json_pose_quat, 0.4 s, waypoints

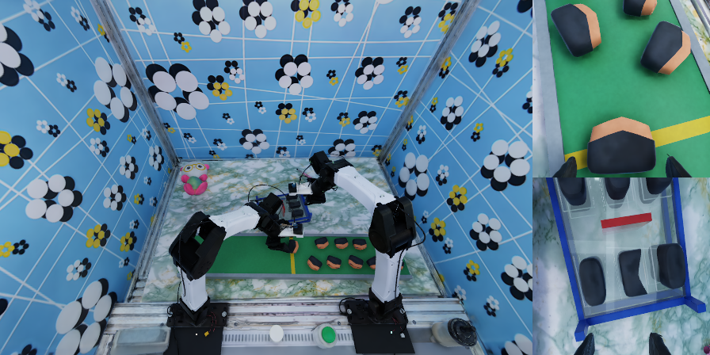R 396 -105 125, 12 32 -94, 99 1 13, 39. L 229 -20 69, -22 -63 -75, -96 26 7, 65. Camera -112 64 893, 63 0 -77, -1 -100 -1
{"right": {"position": [0.396, -0.105, 0.125], "rotation": [0.068, -0.686, -0.707, -0.157], "gripper": 0.039}, "left": {"position": [0.229, -0.020, 0.069], "rotation": [0.300, 0.579, -0.734, 0.190], "gripper": 0.065}}

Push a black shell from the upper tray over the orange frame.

{"right": {"position": [0.374, -0.088, 0.108], "rotation": [0.128, -0.640, -0.749, -0.112], "gripper": 0.038}, "left": {"position": [0.223, -0.027, 0.088], "rotation": [0.305, 0.561, -0.735, 0.226], "gripper": 0.066}}
